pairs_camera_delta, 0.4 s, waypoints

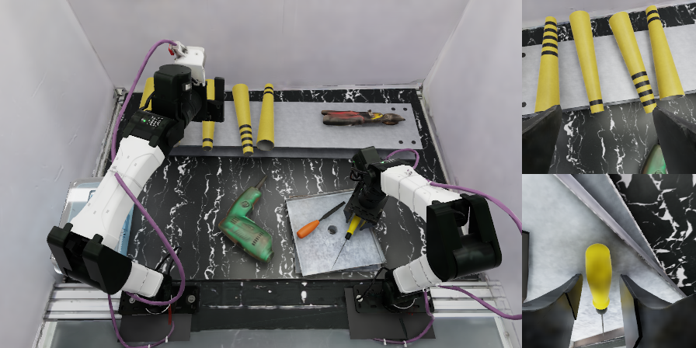R 274 135 976, 4 46 89, 85 44 -27, 35. L -145 -178 828, 15 -55 82, 99 13 -9, 88. Camera 940, -1 -51 -86

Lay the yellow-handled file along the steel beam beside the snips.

R: position x=+0 y=-13 z=-16 rotation rx=+0.0 ry=+0.6 rz=+1.1 grip=-35 | L: grip=+1
